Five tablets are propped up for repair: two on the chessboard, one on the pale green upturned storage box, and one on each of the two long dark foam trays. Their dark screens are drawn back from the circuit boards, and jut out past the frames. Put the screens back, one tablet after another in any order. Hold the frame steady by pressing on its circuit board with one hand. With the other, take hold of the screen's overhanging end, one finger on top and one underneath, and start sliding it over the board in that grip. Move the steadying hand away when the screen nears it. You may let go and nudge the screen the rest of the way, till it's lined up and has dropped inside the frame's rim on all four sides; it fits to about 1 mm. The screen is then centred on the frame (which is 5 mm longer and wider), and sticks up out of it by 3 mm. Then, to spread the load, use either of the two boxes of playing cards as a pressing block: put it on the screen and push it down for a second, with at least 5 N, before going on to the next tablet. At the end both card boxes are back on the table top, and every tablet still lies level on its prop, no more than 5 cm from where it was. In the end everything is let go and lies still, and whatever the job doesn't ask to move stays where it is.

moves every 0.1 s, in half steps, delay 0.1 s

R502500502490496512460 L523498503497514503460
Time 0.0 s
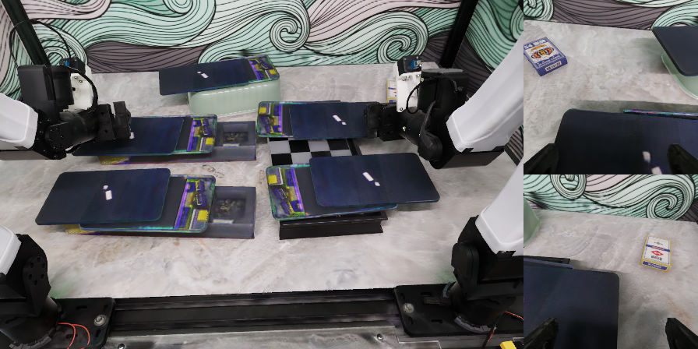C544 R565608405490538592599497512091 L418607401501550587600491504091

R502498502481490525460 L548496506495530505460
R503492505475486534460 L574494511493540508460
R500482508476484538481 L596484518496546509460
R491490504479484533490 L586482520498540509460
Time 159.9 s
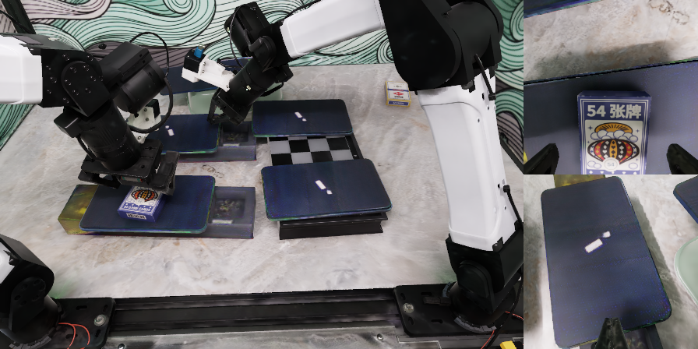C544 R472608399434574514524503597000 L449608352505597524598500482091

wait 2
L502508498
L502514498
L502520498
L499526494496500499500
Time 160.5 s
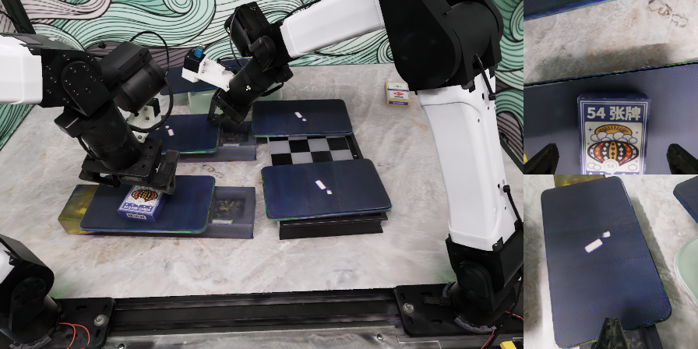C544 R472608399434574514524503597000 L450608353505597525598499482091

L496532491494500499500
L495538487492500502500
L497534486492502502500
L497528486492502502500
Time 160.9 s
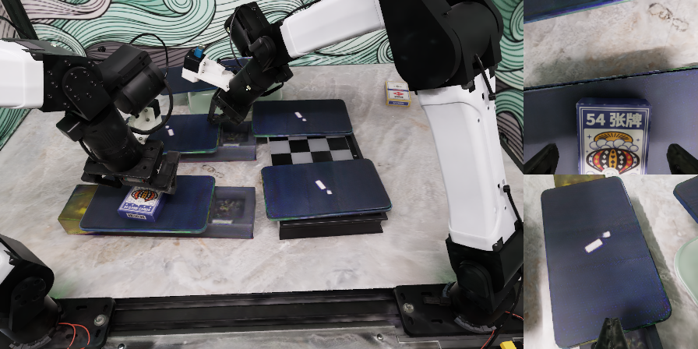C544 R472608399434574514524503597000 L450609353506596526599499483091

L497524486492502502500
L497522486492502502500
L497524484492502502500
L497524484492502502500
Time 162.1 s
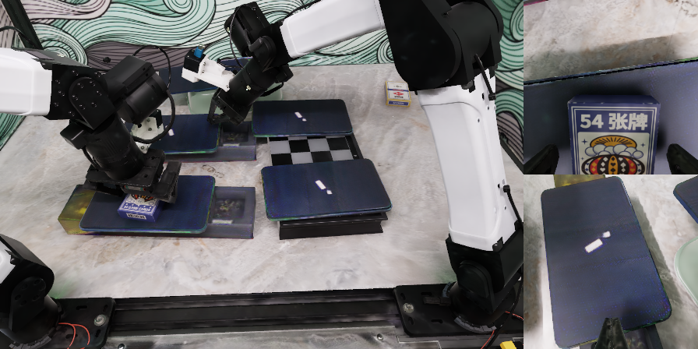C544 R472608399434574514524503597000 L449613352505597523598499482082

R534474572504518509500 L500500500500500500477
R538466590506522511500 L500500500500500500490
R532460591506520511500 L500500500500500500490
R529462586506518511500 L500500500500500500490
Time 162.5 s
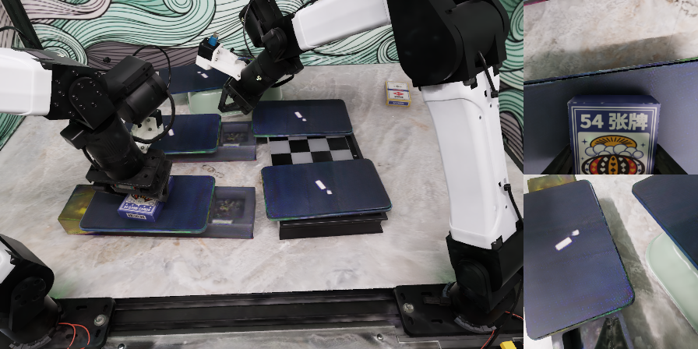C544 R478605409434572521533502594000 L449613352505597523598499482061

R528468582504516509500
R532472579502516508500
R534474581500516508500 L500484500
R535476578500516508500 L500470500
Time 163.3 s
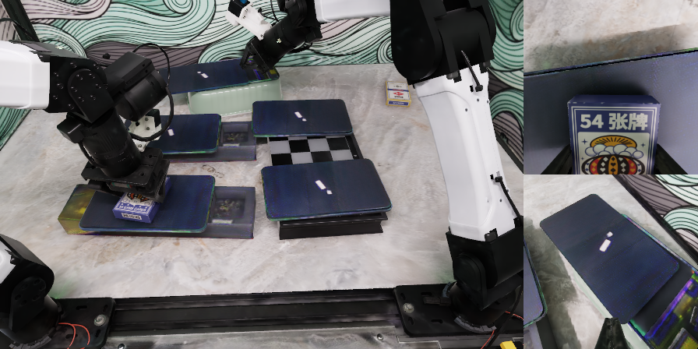C544 R489596436434564538549499587000 L448611351503598519598500482061

R535492574498514509500 L510458586511502495490
R536498572498514509500 L513462597511502494490
R537502574498516509500 L514462610511504494490
R534512564498516509500 L515464615513504493490
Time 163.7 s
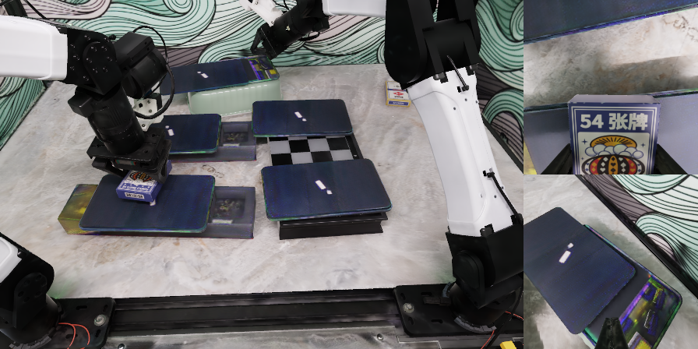C544 R494594449435561545556499583000 L448609361502599517599500484061

R528520555498516509500 L517464617515506493490
R525526548498516509500 L517466617515504495490
R512514538502512508500 L515468587515504495490
R506500529505508505500 L513470587515504495490
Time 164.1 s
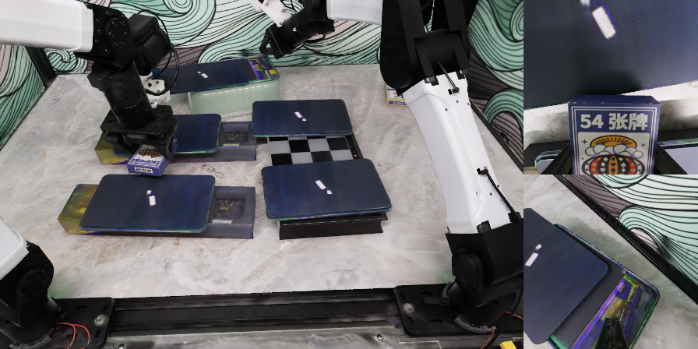C544 R499598456436560548562503578000 L448609375503599516599500483061

R505488521507506505500 L512474592515504495490
R504482520507504503500 L509476609513502495490
R504484518507504503500 L511484614513502495490
R503486516507504503500 L510488612515502495490
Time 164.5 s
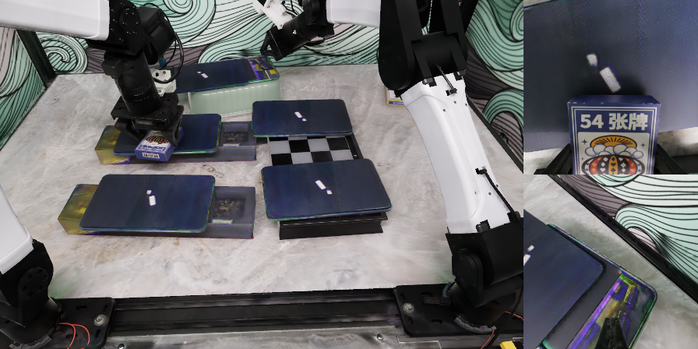C544 R499599457436560549563504577000 L449611387503599516598500483061

R505496511 L512498581515502495490
R506500509 L510508555515502495490
R505502505 L507514531512500497490
R502504502 L505520521508500498490
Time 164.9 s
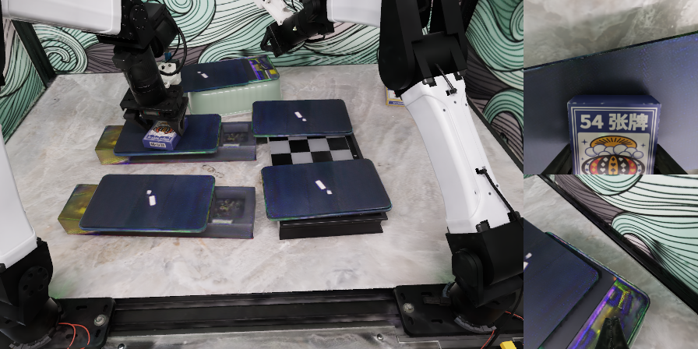C544 R500597459436558551564503576000 L449612395505598518598499482061

R500506500 L501528512502500500490
R498506498 L498536502496500501490
R498506498 L497546495490500502490
R500506498 L493552487489500505490
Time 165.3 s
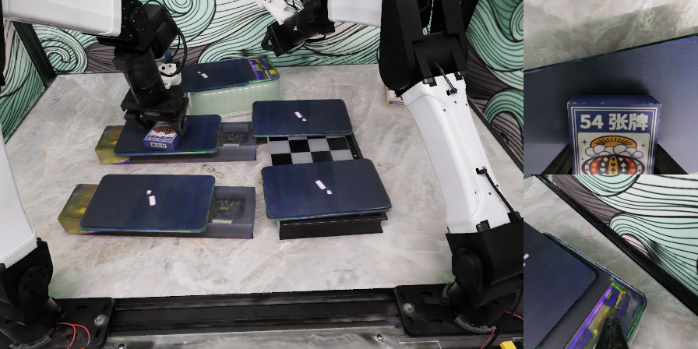C544 R500597459437557552565502576000 L450613396505598519598499482061

R499504496 L493554487487500505490
L493554487487500505490
L493552487487500505490
L493552487487500505490
L493552487487500505490
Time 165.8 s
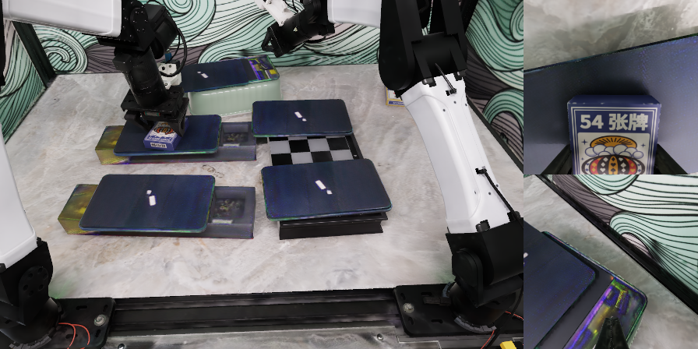C544 R500598459437558552565503576000 L450613396505598519598499482061

L493552487487500505490
R498496498 L493552487487500505490
R498494500 L493552487487500505490
R498494500 L493552487487500505490
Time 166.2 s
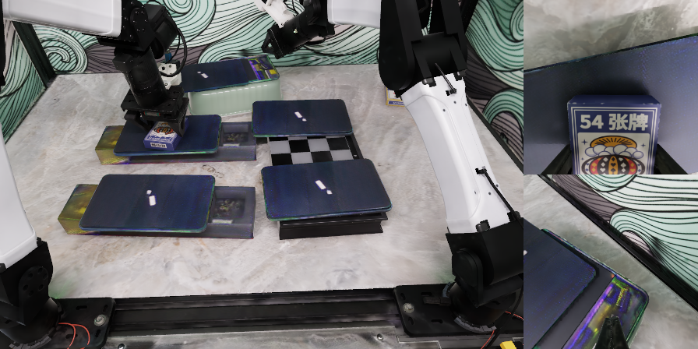C544 R500598459437558551565503576000 L450613396505598519598499481061

R498494500 L493552487487500505490
R498494500 L493552487487500505490
R498494500 L493552487487500505490
R498494500 L493552487487500505490
R500494500 L494546491491500504490
R500494500 L495540497493500504490
R500494500 L498536498495500503490
R498494500 L498532502497500503490
R500494500 L499528506498500500490
R500494500 L500522510500500500490
R500494500 L501522512
R498494500 L501522512
R500494500 L501522512
R500494500 L501522512
R500494502 L501522512
R500496500 L501522512
R500496500 L501522512
L501522512
L501522512
L501522512
L501522512
L501522512
L501522512
L501522512
L500506508
L501492504
L501490506
L501486506
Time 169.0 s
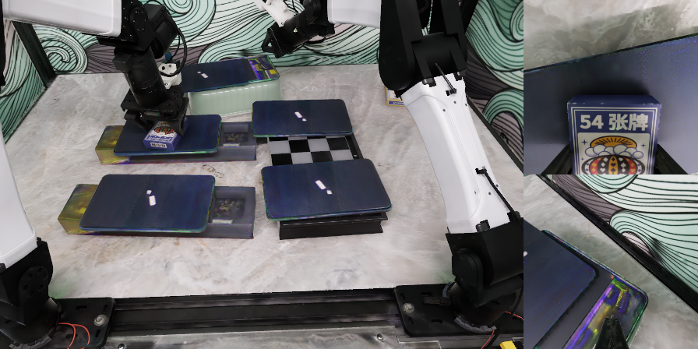C544 R500598459437558552565503576000 L450613396505598519598499481061

L501482506502500502531
L501478506502500502531
L501462506502498500521
L501448506
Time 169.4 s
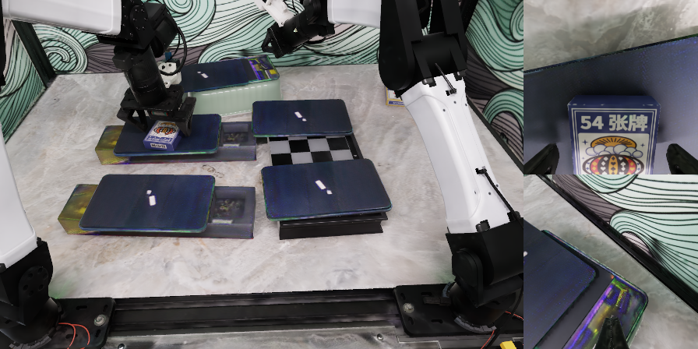C544 R500598459437558552565503576000 L450612396505598519598499481090

L501430504
L500422500
L487432505501494485500
L473444510500490471500
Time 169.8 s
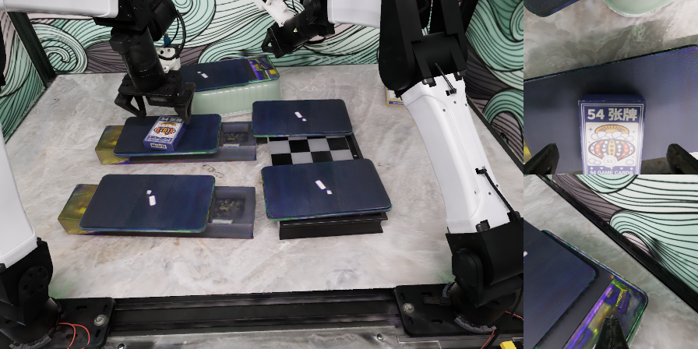C544 R500598459437558552565503576000 L450605398506598519598498482091

L460452523499488459500
L457448536500488451500
L467446548503490446460
L477454554504492444460
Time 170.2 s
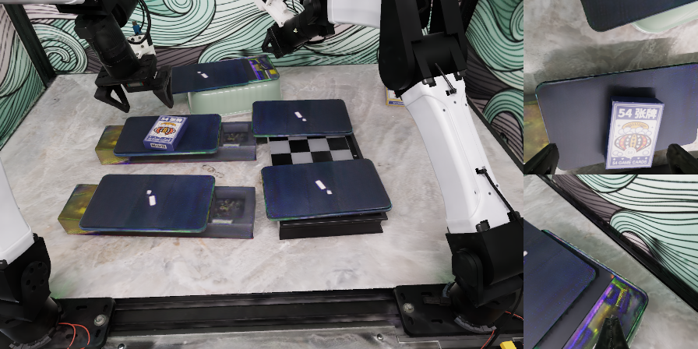C544 R500598459437558552565503576000 L441600402520596520598481492082

L483474555500494445460
L485484554496496444481
L488484560498496443490
L489480564500494443500
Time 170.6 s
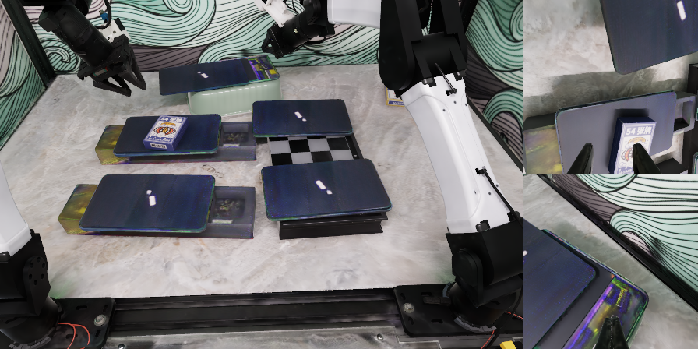C544 R500598459437558551565503576000 L434597412542588523590457499033

L493482563499494441500
L498484566499492441500
L506490566499492441500
L512494563499490441500
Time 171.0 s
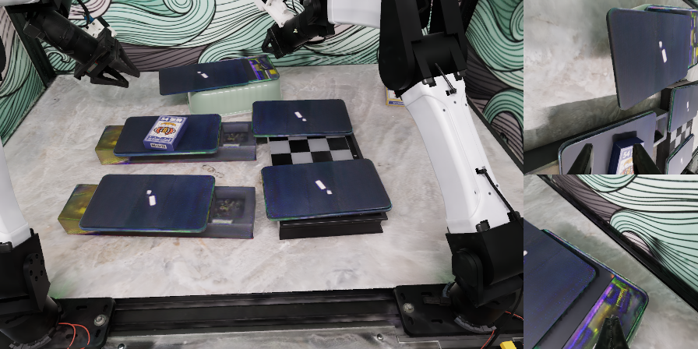C544 R500598459437558551565503576000 L430598423561575527577436504033

L516488548500494453500
L520488545501494459500
L520484545504494462500
L520486545505492464500
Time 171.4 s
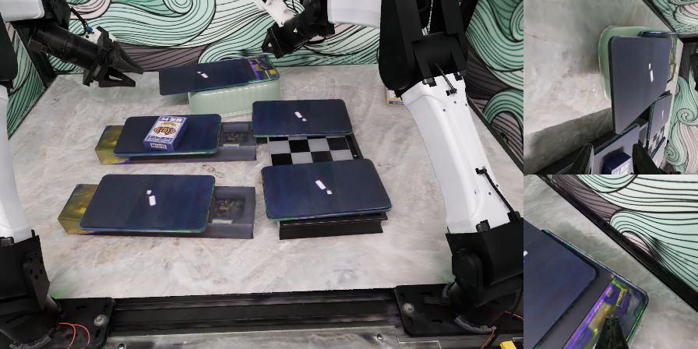C544 R500598459437558552565503576000 L431601430573562528562422509033

L517492539503492469500
L511490530503494475500
L511494524501496475500
L514498519501496475500
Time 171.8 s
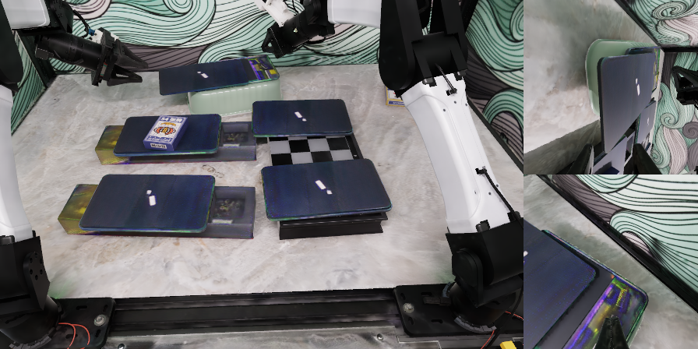C544 R500598459437558552565503576000 L432600435579553532553416509033

L514504517498496474500
L516506515498496474500
L516506517498496472500
L515504513499496476500
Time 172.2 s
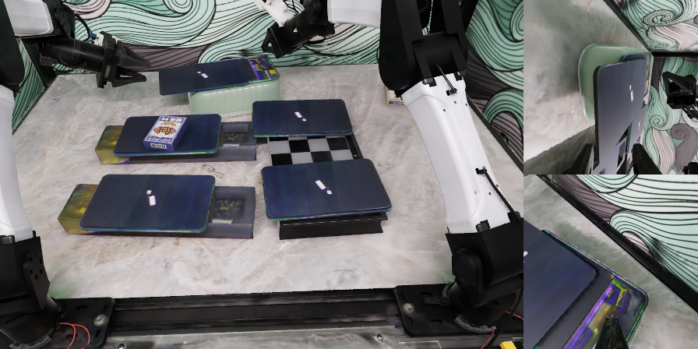C544 R500598459437558552565503576000 L434601437582546534545411511033

L512502510500498482500
L510498508501500487500
L508492507502502489500
L507492505500502492500
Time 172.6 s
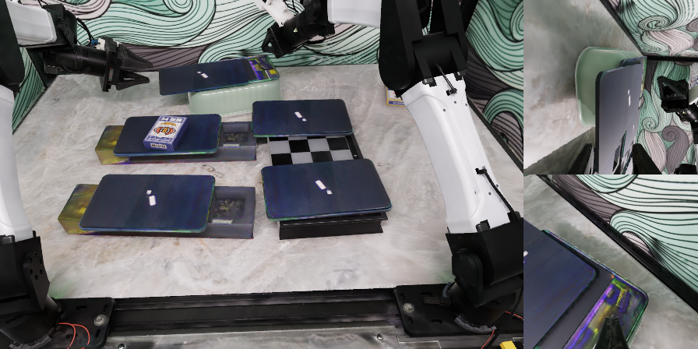C544 R500598459437558552565503576000 L435602438584541536540409513033

L507494503500502492500
L507496503501502494500
L502498502
hold
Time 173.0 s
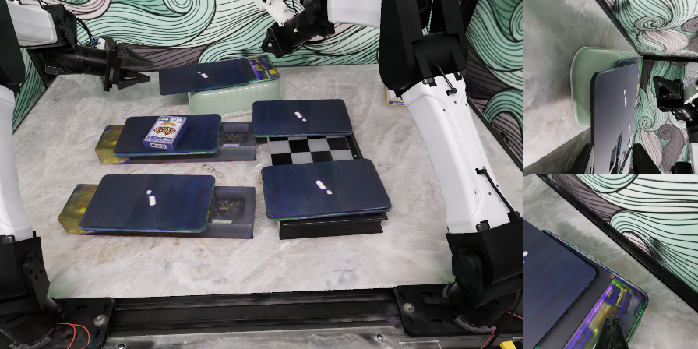C544 R500598459437558552565503576000 L435602439585539536537408512033

hold
hold
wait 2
R502530500 L498506500505500493500
R504560499 L498514500507500486500
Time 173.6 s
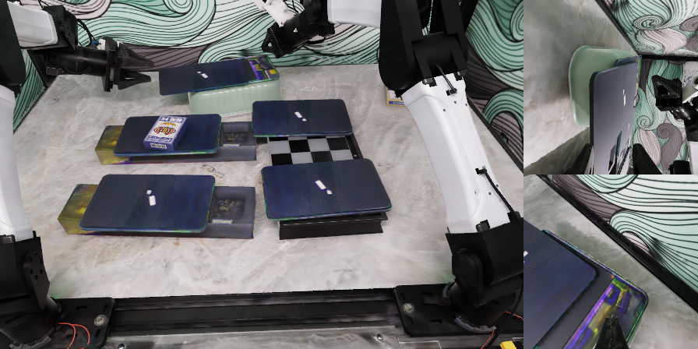C544 R500598459437558552565503576000 L435602439586538536536407512033

R504558501 L500516498505500487500
R501546506 L497520497506500482500
R499530513 L494518499510500479500
R501538506 L498524498509500484500
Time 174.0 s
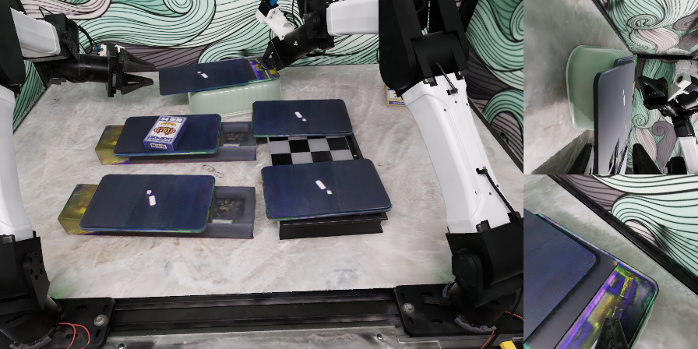C544 R500605457437558551565504576000 L436604439588530536529405509033

R505548497 L500526502506500490500
R505542497 L516516507505500495500
R504524501 L528508508
R506524501 L534504505
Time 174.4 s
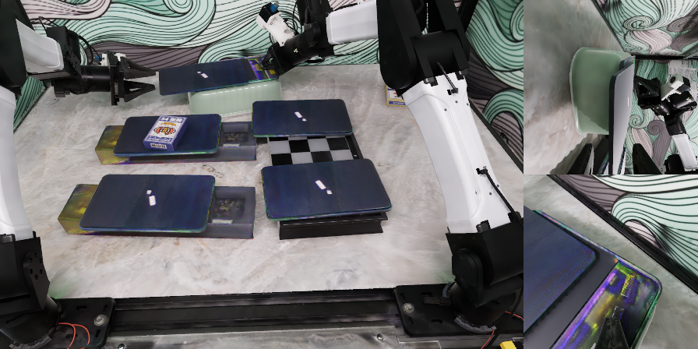C544 R500608457436556552564502577000 L436608439589525538524403507033

R506526499 L538502506
R506524499495502497500 L528502504
R506524499495502497500 L513502503
R506524499495502497500 L502506502500496502474
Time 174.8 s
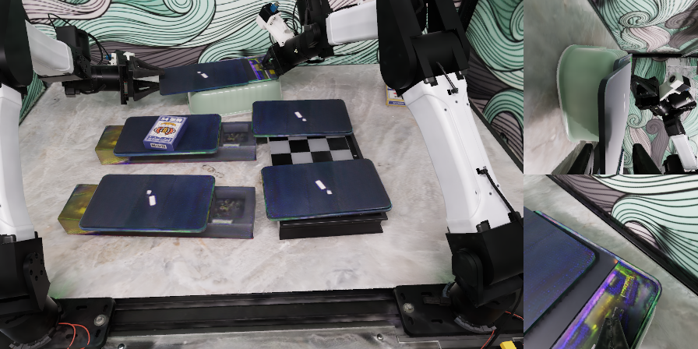C544 R500608458436556552564502577000 L441607440590523536522403505033

R506524499495502497500 L498508500498496502474
R506524499495502497500 L498508498499496504488
R506522499495502497500 L498506500
R506522499495500497500 L498506500
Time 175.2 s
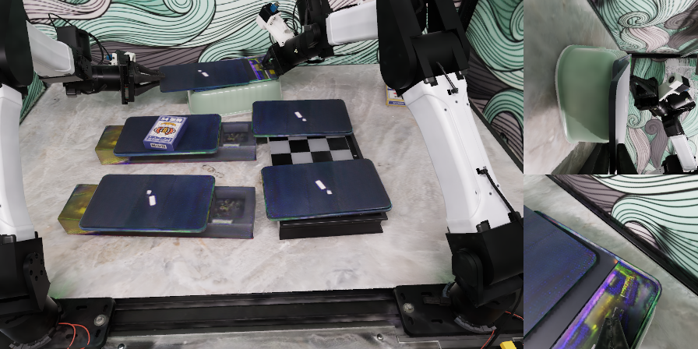C544 R500608458436556552564502577000 L441607440590522536522403506007

R506522499495502497500 L498506500
R506522499495502497500 L498504500
R506520499
R503520497 L506496507497496503500
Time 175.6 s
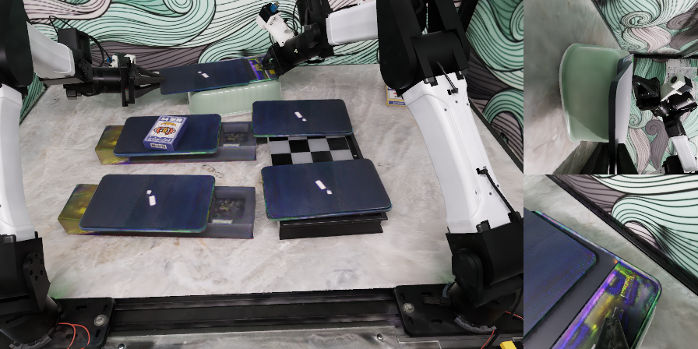C544 R500608458436556552564502577000 L441608439590523537522403507008

R503520497 L514490509492496500500
R503520497 L524490515494494499500
R503520497 L528490516494494501500
R503518495 L528490514496496499500
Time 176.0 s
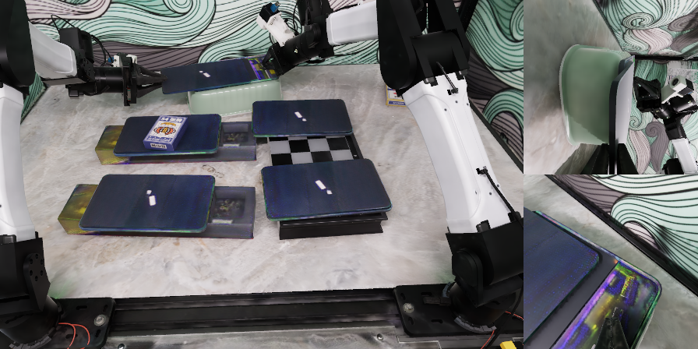C544 R500608458436555553564502577000 L443609441590524538522403508008

R501518496493500497500 L523492511496496499500
R501518496493500497500 L521490510495496497500
R501518496495500497500 L518492506495496497500
R501516494 L520492506495496497500
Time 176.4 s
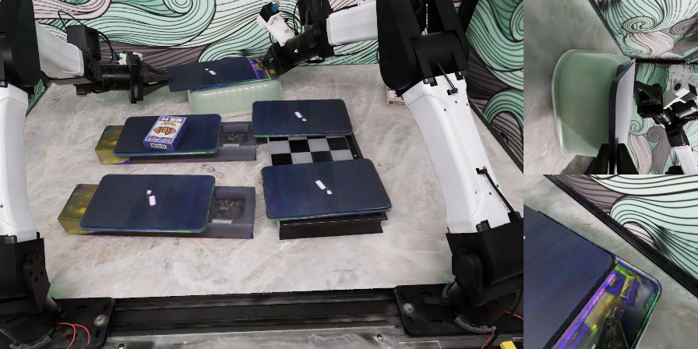C544 R500608458436555553564502577000 L446608442589525539523403508008

R500516492495500497500 L522492506495496497500
R500516492495500497500 L522492506495496497500
R501516494 L517490504
R501516494 L513490501
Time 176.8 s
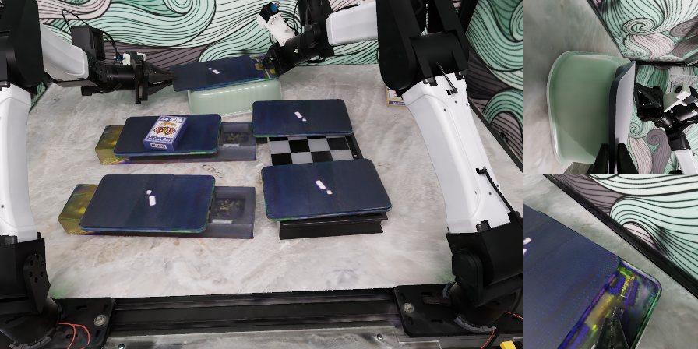C544 R500608458436555553564502577000 L448609443588524541523403509008

R501514494 L510490500
R501514494 L508490500
R501514494 L508490500
R501514494 L508490500
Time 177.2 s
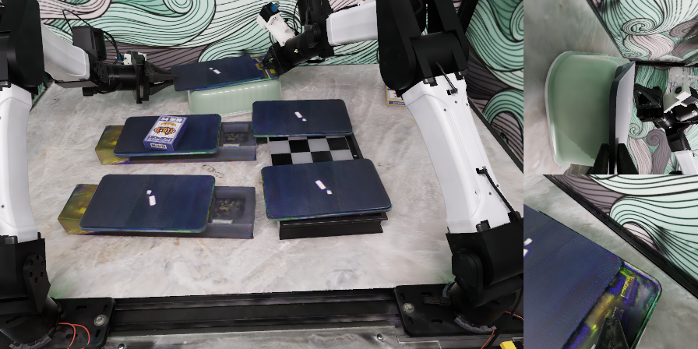C544 R500608458436555553564501577000 L448609443588524541523403509008

R501514494 L508490500
R503514493 L506490499
R503514493 L504492499
R503514493 L502494498
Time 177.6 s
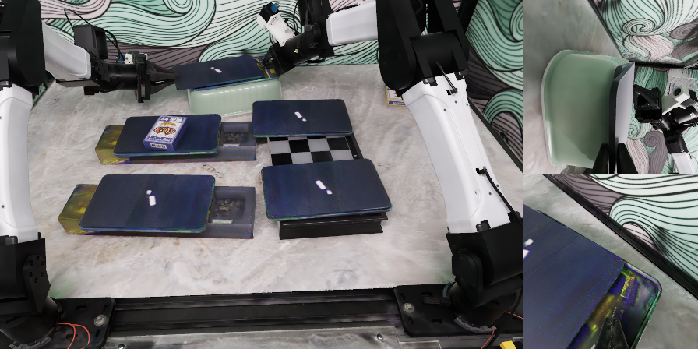C544 R500608458436555553564501577000 L449608443588524541522403511008

R501514494 L498496498
R500514492494500499500 L498496498
R500514492494500499500 L498496498
R500514492494500499500 L498496498
R500514492494500499500 L498496498
R500514492494500499500 L498496498
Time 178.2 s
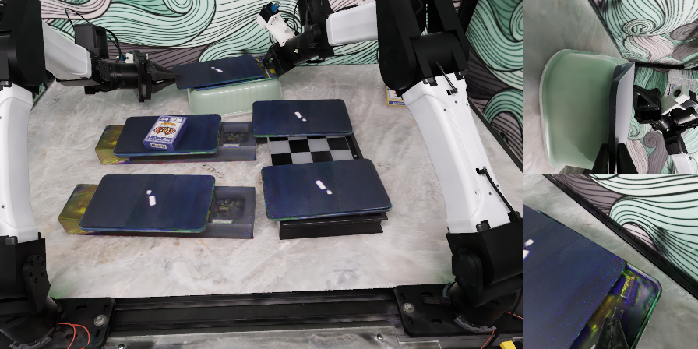C544 R500608458436555553564501577000 L449608443588525541522403512008

R501514494494500499500
R500514492494500499500
R501486494500500500500
R499458496505500503500
R500432498509500504500 L500498500
R500404500514500507500 L502498502
R500406500514500507500 L505500503500504500500
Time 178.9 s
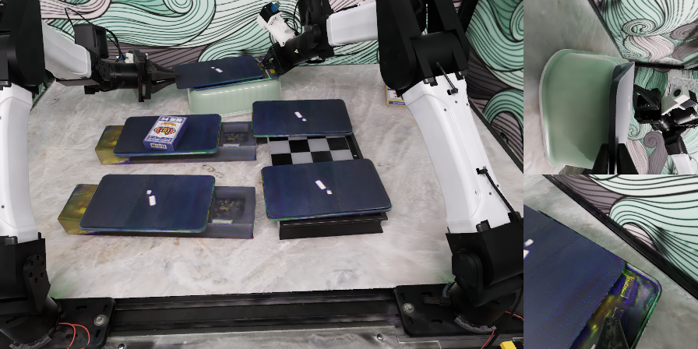C544 R501608458436555553564501576000 L449608443588525541522403512008

R498408500514500507500 L508500507
R497408503516498507500 L510500510500506498500
R495408505516498509500 L515502513500506498500
R495408505516498509500 L517504513500506498500
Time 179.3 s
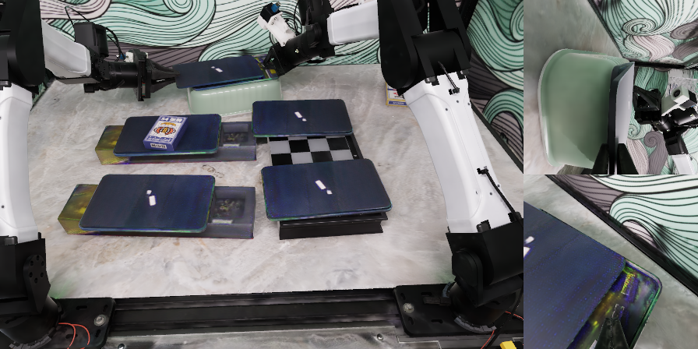C544 R501608458436556553565501576000 L449607444588525541522403512008

R495408505516498509500 L519512510
R497414507516498507500 L516520507498504498526
R499418513516498507500 L513524505498504498526
R498422517516498507500 L484524499498504498515
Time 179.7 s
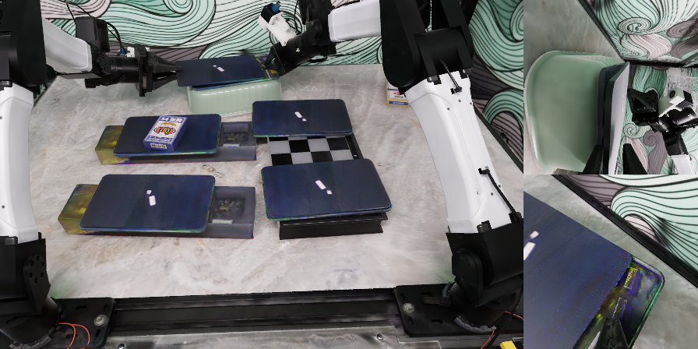C544 R502608456438559551565503576000 L451605444588525540523403510025

R498424521518498508500 L460524494
R499426523518498508500 L447522491
R499430523518498508500 L452518496495490503500
R501432524516498507500 L469514501490476510500
